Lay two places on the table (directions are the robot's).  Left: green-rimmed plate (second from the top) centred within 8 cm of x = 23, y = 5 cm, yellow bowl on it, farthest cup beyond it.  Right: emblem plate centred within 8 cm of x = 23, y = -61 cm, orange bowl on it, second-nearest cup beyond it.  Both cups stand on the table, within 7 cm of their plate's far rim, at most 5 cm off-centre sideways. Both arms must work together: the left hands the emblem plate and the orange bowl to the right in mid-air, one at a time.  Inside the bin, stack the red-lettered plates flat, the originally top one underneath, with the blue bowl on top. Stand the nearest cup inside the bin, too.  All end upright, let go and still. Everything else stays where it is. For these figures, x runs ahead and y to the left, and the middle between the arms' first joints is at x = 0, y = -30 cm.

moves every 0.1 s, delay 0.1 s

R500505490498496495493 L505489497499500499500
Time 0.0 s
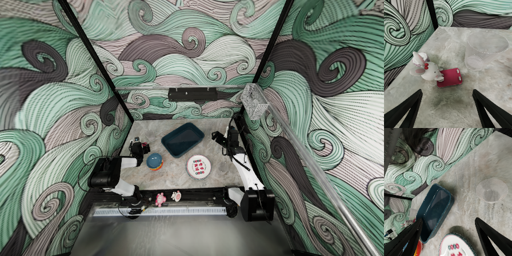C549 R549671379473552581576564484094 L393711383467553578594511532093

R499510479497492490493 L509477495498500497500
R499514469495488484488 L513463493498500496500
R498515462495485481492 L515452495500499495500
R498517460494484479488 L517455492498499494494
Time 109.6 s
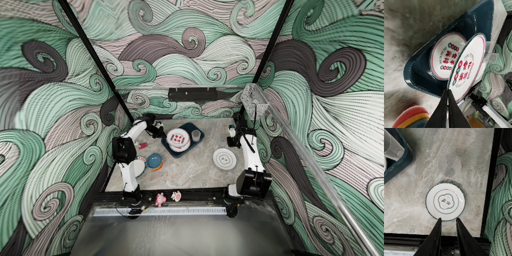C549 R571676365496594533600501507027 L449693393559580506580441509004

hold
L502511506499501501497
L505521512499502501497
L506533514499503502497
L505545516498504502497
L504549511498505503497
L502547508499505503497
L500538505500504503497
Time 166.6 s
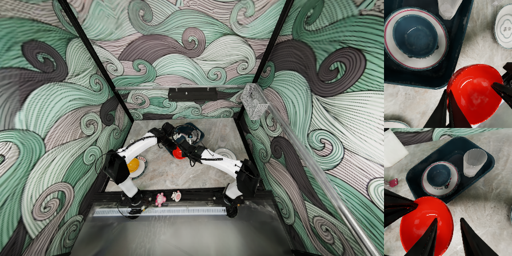C549 R494684360481575563598519507041 L471690363533593515579481441005

R503514498
R503511498
R503509498
R504510497
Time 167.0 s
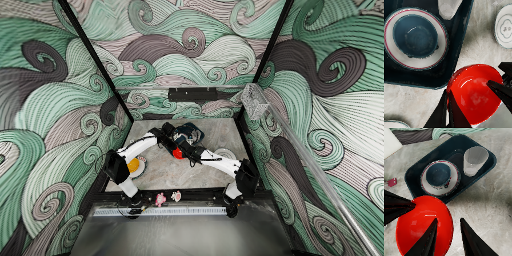C549 R493685360481575563598520507041 L471690363533593515579481441005

R504510497
R504509497
R502505498
R501502499
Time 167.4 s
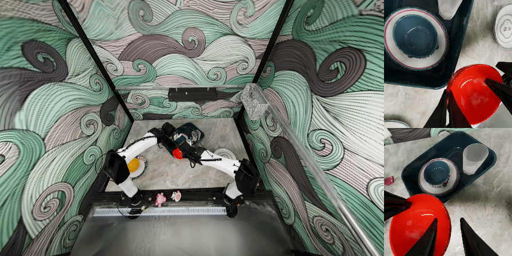C549 R494687359482576562598518507041 L471690363533593515579481441005

R500501500500500500466
R500500500500500500466
R500500500500500500482
hold
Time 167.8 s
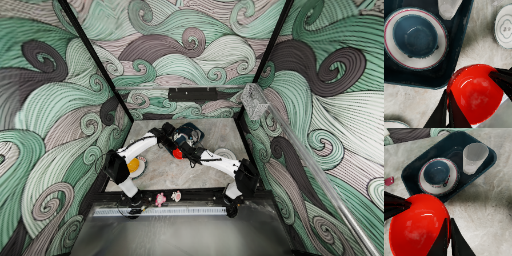C549 R494687359482576562598519506008 L471690363533593515579481441005

hold
hold
R500501499499499499493
R500501499500499499493
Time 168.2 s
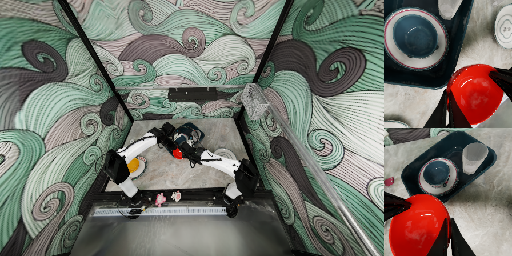C549 R494687360482576563598519505007 L472690363533593515579481442005

R500501499500499499494
hold
hold
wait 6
L500500501500501500520
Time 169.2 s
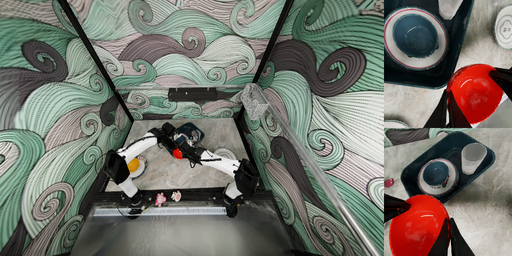C549 R494687360482576563598519504006 L472690363533593515579481442005

L500500501500501500520
L501499501501500500515
R498495503500504504495
R497491505501505506495
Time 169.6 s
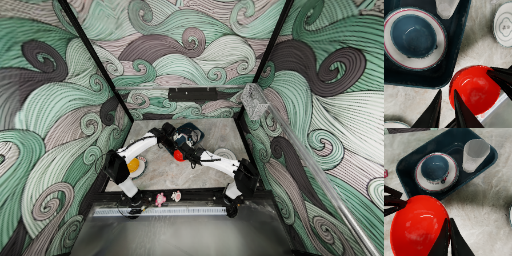C549 R495689358483578561599513510006 L472689362534593514578481440024

R497491505501505506495 L499500502
R497491505501505506495 L500501502
R497492505501504505495 L500501502
R497492505502503504495 L499489502
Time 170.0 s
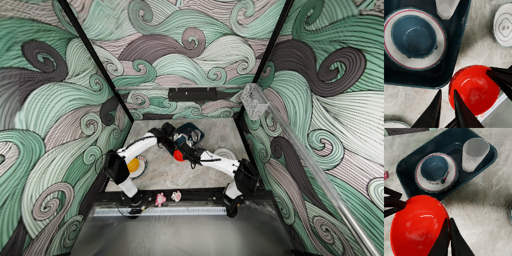C549 R495689358483578561599516507006 L472689362534593515578481440024

R497493504502501503495 L499477502
R498496503 L499466501
R499496503 L499462500
R499497502 L485472497497498502500
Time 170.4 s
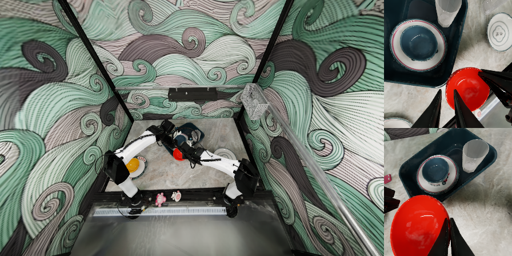C549 R494688358482577561598517506006 L473679365536591519578481440024

R499497502 L473481496495496504500
R511499501 L461492496494495504507
R524501501 L453493499496494503507
R538503500 L451494499498494501508
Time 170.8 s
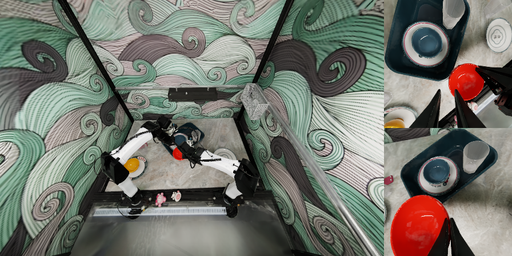C549 R495687360481576562598519506006 L464674366533593519582481446030

R545506498 L453498497498496501505
R544508497499497498495 L454505496496497501507
R542510497499496498495 L456509497496497501505
R541511496499495498495 L456511497496497501506
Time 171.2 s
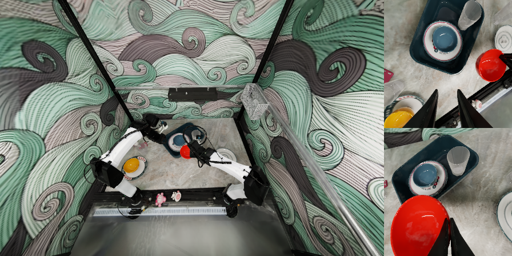C549 R511687361483575564598520502006 L448672367531592523587482454039

R540512495499495498495 L457511496496497501500
R539512495499494498495 L458510497497498500507
R538512495499494498495 L459511497497498500505
R537513495498494499495 L462511497497498499506
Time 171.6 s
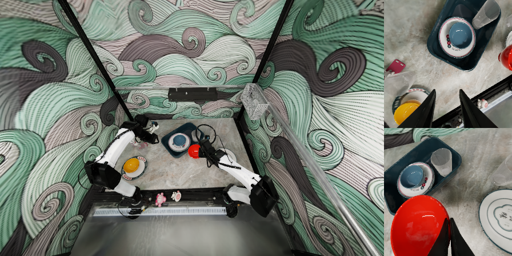C549 R526689361484575564598520501006 L433674369528593525591482462047

R536513495498493499495 L466511497497499499500
R535514495498492499495 L480508496497501499500
R534516494498492499495 L492506495497503499500
R532516494498491499495 L501505494497504499500
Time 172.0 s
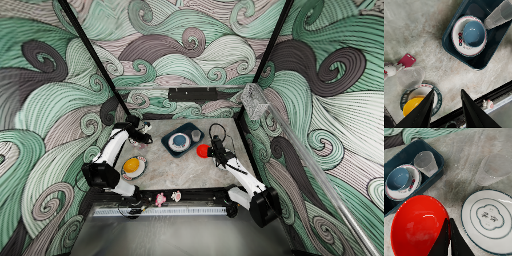C549 R541690362487576564598519498006 L424675369527593526592483465050

R531516494499490500495 L502505494497503498500
R530516494499490500495 L502505494497503498500
R528516494499490501495 L502505494497503498500
R526516495499489501495 L501505494497502499500
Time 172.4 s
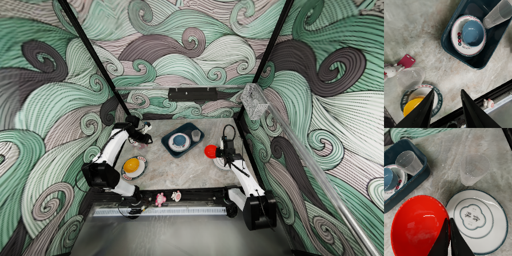C549 R556693362488576564598518497006 L425676369529593525591482463050

R526516495499489502495 L500504496
R526519495499489502495 L499503497
R523520495499489502495 L499502499
R509517495499488503495
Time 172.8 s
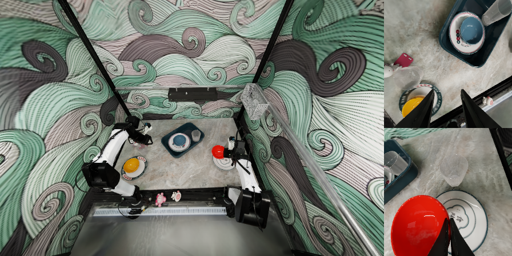C549 R570696363490576564599517496006 L425676368529593523591481463050

R505516496500488503495
R504516496500489504495
R505516497500491504495
R503514496500492504495
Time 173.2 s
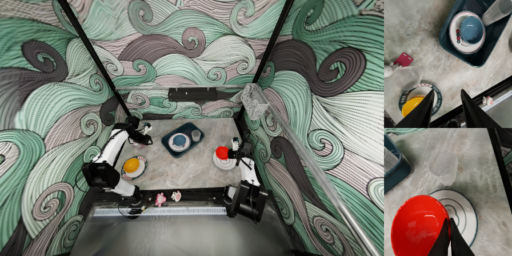C549 R577699363488577563599516499006 L425676368529593523591481463050

R498512497500492505495
R496511497500492505495
R495511497500493505495
R495510497500493505495
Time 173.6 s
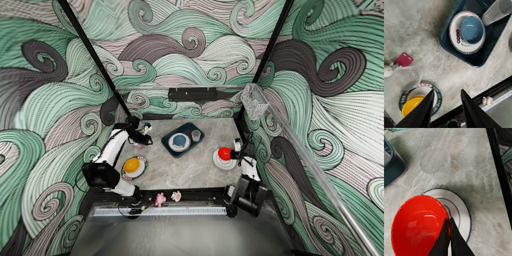C549 R580701363487577562599516501006 L425676368529593523591481463050

R495509497501494505495
R495510496500494505495
R494509496500494506495
R491509496500494506495
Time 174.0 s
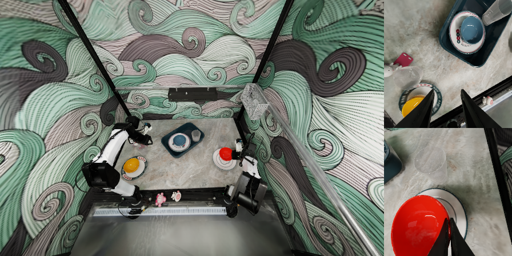C549 R582703363488577563599515501006 L425676368529593523591481463050

R489507496500494506495
R487505497500494506495
R487505496500495506495
R487506496499495506495
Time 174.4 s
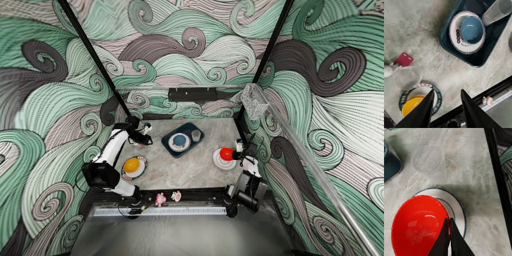C549 R583703363487577563599515502006 L425676368529593523591481463050

R487506496499495506495
R488506495499496506495
R490505495499497505495
R492505494498498504495
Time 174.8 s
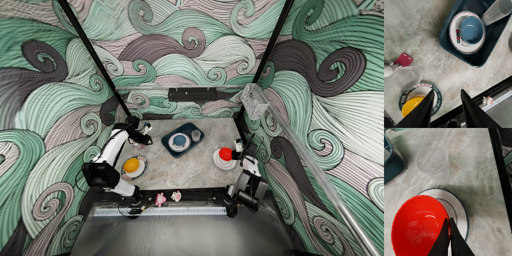C549 R581703363483575564598518506006 L425676368529593523591481463050

R495506494498499503495
R497505495
R498504497
R499502498
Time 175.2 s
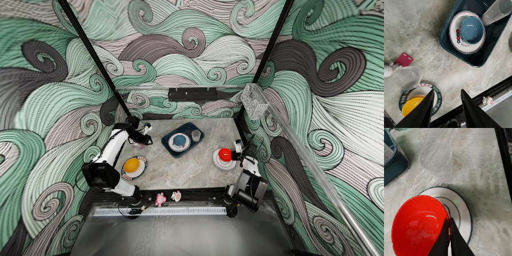C549 R580704362480576562598520506006 L425676368529593523591481463050

hold
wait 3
R502507501499500500495
R503514502497500501495
R503517502
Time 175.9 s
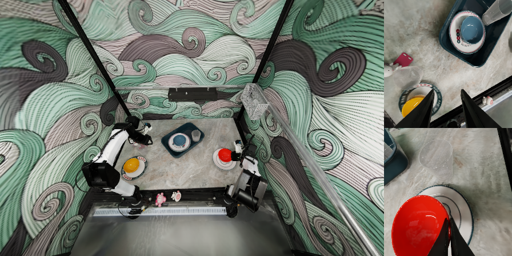C549 R579706362479577560597522506006 L425676368529593523591481463050

R504514503
R505508504502500498495
R506505506503500497495
R505502506504500497495
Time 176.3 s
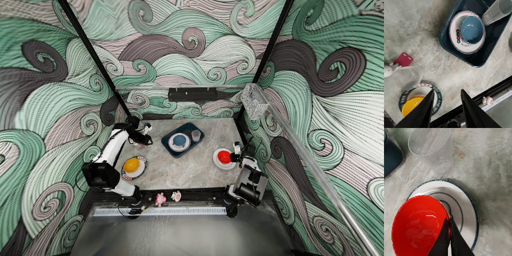C549 R579711361478578558597524506006 L425676368529593523591481463050

R505502504503500497495
R504502502
R504502501
R504502501
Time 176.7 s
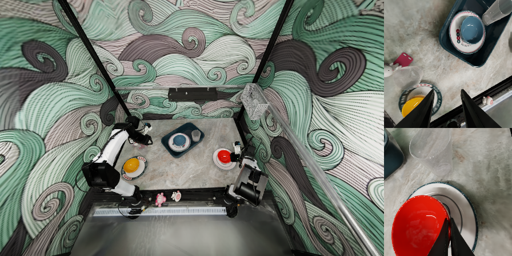C549 R579711362478577560597523506006 L425676368529593523591481463050

R504502500
R504502500500501498523
R504502500499501498523
R503502500499501498518
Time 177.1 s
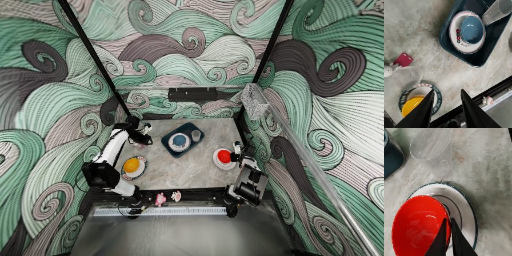C549 R580711363478576561597522507027 L425676368529593523591481463050

R503502499
R502501499
R502501499
hold
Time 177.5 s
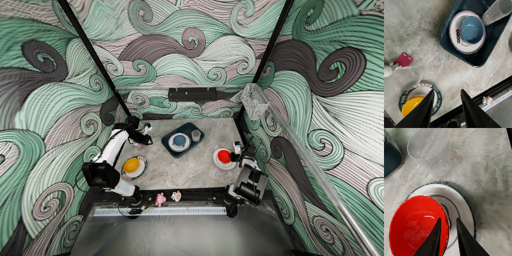C549 R580711363479577561598521506028 L425676368529593523591481463050

hold
hold
R499488499
R499476500
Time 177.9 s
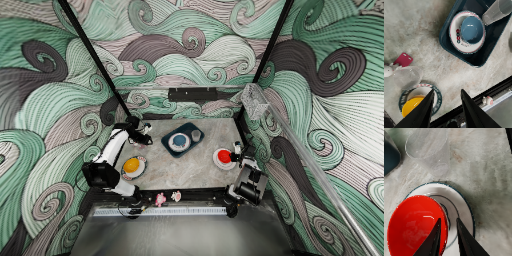C549 R580711362480577560598521506028 L425676368529593523591481463050

R500464500
R501455503
R503456500500500500508
R504461497499500502508
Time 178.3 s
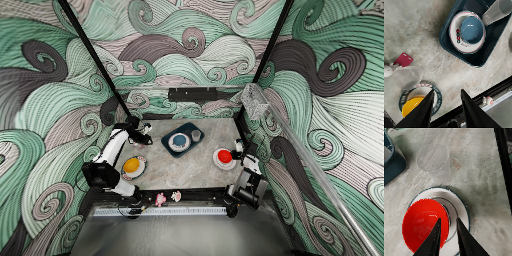C549 R582700364481576562598520506032 L425676368529593523591481463050

R509465495498500502518
R512468494498499502514
R506477495499498502508
R498487496499498503500
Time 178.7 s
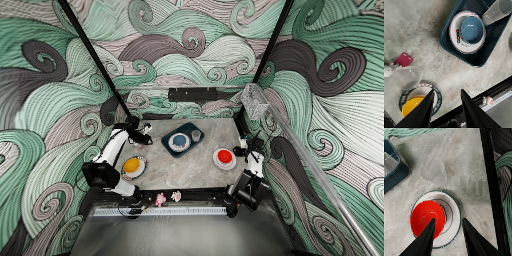C549 R588690363484577561598517503050 L425676368529593523591481463050

R492496497499497504500
R492496499500498504500
R494494501501498504500
R494494501501498503500
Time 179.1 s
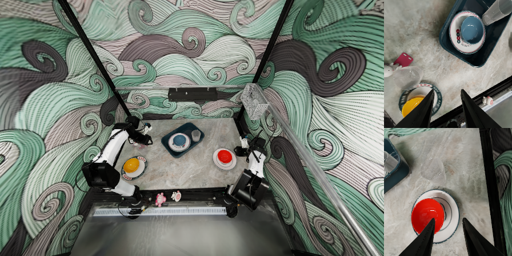C549 R587691362482578560598519504050 L425676368529593523591481463050

R495494502502498503500
R497495502
R499496502
R500497501
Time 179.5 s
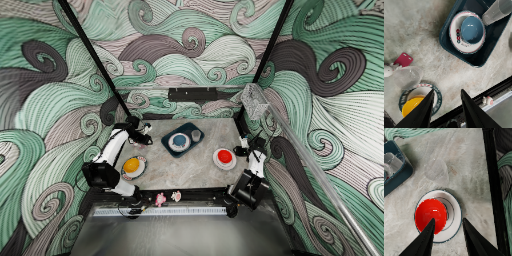C549 R585690362479577560597522506050 L425676368529593523591481463050

hold
hold
hold
hold
